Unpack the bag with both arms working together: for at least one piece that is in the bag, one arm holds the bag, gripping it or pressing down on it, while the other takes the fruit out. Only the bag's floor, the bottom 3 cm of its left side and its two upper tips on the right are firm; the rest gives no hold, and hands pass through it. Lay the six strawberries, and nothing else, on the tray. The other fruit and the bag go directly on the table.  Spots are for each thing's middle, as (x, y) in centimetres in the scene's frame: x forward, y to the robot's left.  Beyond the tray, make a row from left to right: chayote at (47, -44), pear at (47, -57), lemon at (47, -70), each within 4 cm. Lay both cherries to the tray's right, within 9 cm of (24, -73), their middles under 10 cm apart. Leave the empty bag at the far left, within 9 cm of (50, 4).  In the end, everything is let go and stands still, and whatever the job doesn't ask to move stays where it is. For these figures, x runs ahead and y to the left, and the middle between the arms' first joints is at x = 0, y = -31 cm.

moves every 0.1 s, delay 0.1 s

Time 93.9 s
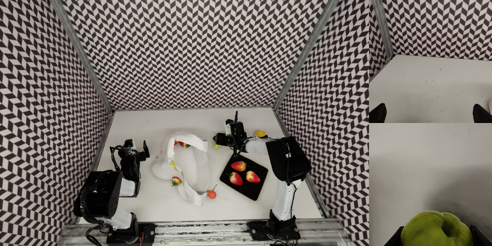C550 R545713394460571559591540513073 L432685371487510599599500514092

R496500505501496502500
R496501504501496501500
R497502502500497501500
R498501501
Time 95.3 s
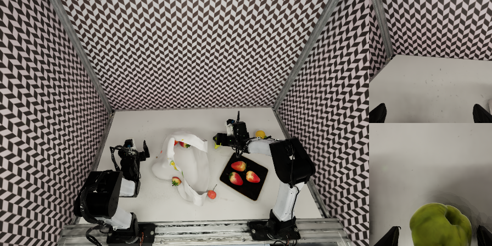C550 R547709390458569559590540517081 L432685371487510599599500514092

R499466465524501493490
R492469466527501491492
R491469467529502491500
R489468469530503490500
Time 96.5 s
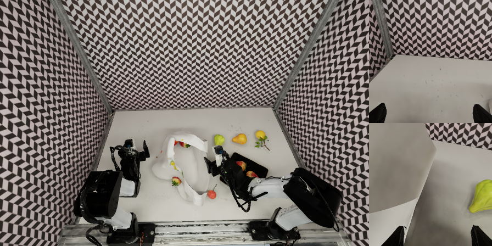C550 R527693355460534585590498544069 L432685371487510599599500514092

R474488485503498494500
R468492491498496495500
R465501494494493495500
R465510496490492494500
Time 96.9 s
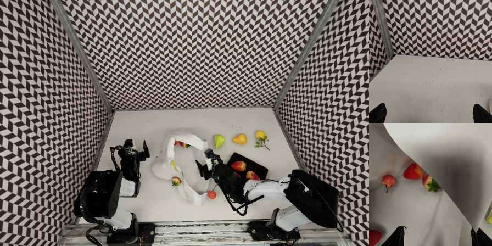C550 R515688350454532583586494550069 L432685371487510599599500514092

R464517499487489494500
R462520501485487496500
R464525507483486498500
R467528510482485499500
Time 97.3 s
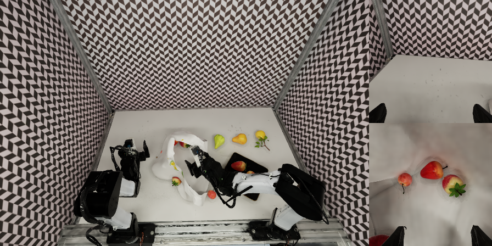C550 R502691352447542574580495560069 L432685371487510599599500514092

R474530514483487500500
R478527512485489501500
R481523508487490501500
R484518505489491501500
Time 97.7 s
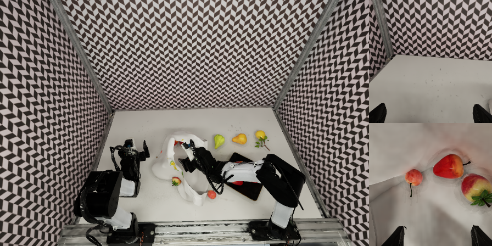C550 R494699359440552561572503569069 L432685371487510599599500514092

R487514504491493501500
R492509501494495501500
R494509500496497500500
R495509500497499500500
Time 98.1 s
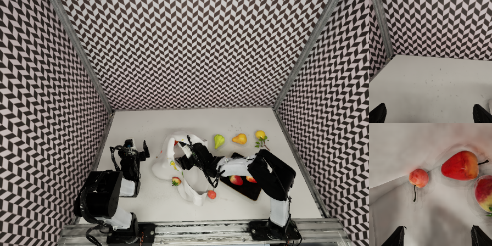C550 R489703361435555553568509573069 L432685371487510599599500514092

R495508502
R495508503
R495506504
R495504504
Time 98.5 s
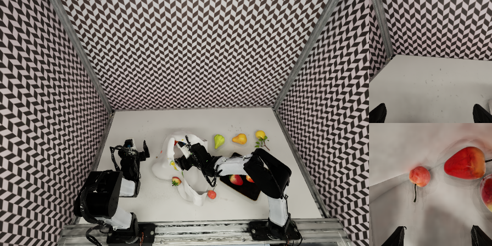C550 R488706362435556551567510574069 L432685371487510599599500514092

R496503503
R498501502
R498499501
R499498501
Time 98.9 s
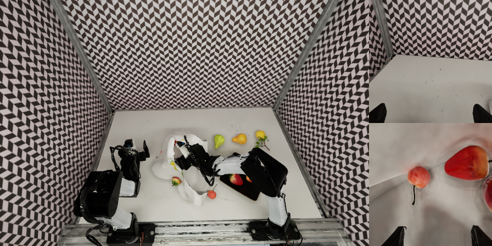C550 R487707363435557551567510574069 L432685371487510599599500514092

R499498501
hold
hold
R486502503499499497500
R472504507499498493500
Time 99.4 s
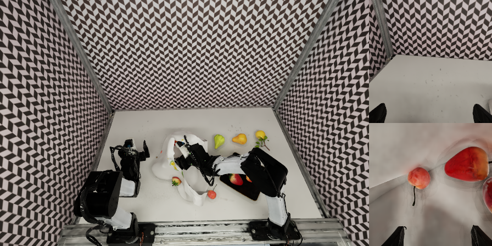C550 R486707363435557551567510574069 L432685371487510599599500514092

R468507508498494486500
R473513503496491479500
R483519499493487474500
R490524498491484472500
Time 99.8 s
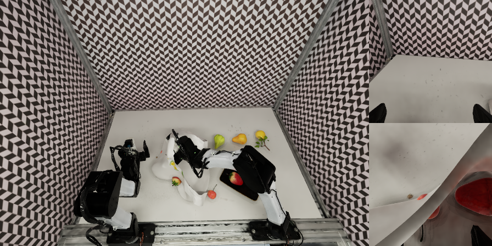C550 R474704369436560548563505578069 L432685371487510599599500514092

R495528497489481472500
R497531495488478473500
R497536494487478476500
R499540496487480479500
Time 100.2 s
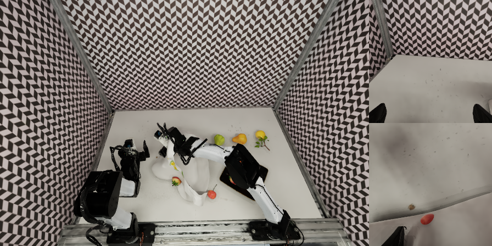C550 R465705373442573535549497587069 L432685371487510599599500514092

R503541492489485483500
R507538487491490487500
R509530484492494490500
R505519488495496494500
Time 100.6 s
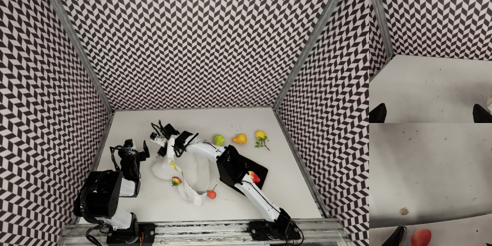C550 R463714376447581525538497592069 L432685371487510599599500514092

R502509492497497496500
R503507492497498497500
R503506493497498497500
R503507492497498497500
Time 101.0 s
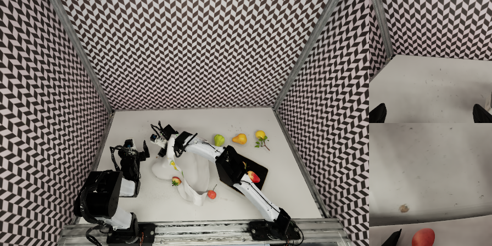C550 R463716375449583522537498593069 L432685371487510599599500514092

R503507492497498497500
R503507492497498497500
R503507494498499498460
R502505496499499498460
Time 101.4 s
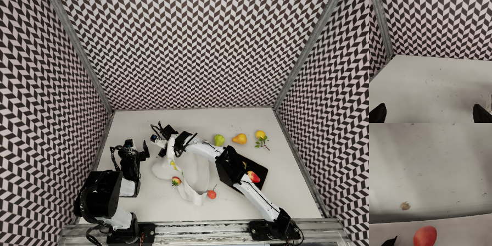C550 R464717374451584520536499593059 L432685371487510599599500514092

R501503498499499499460
R502503498499500499463
R501503498499500499463
R501503499499500499464
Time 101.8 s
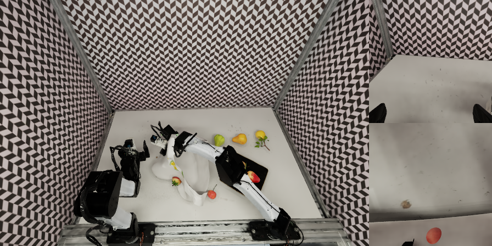C550 R464717374451585520536499593037 L432685371487510599599500514092

R503498498
R504493496
R511485487500501500490
R518477479
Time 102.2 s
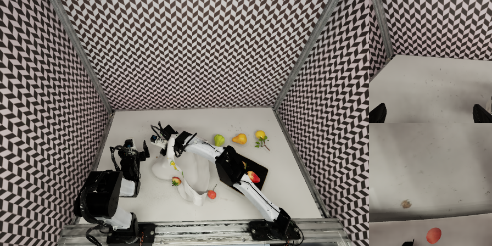C550 R464717373451585520535499593037 L432685371487510599599500514092

R517477480
R507478489
R497477499503502503490
R496477500504502503490
